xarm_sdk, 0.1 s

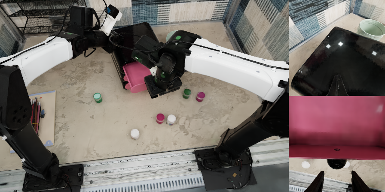R 212 -90 166, 19 4 -98, 28 -96 1, 47. L 452 30 200, 53 -68 -51, -78 -63 3, 0. Camera -123 0 714, 51 -6 -86, -12 -99 0
right.set_servo_cartesian([212.3, -90.0, 165.8, 179.4, -11.3, 16.3])
right.set_gripper_position(438)
left.set_servo_cartesian([452.1, 29.6, 200.3, 177.2, -59.2, -48.7])
left.set_gripper_position(0)

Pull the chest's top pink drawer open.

right.set_servo_cartesian([205.8, -88.2, 196.1, 180.1, -11.8, 17.1])
right.set_gripper_position(441)
left.set_servo_cartesian([435.5, 62.3, 219.1, 186.7, -55.0, -58.7])
left.set_gripper_position(126)
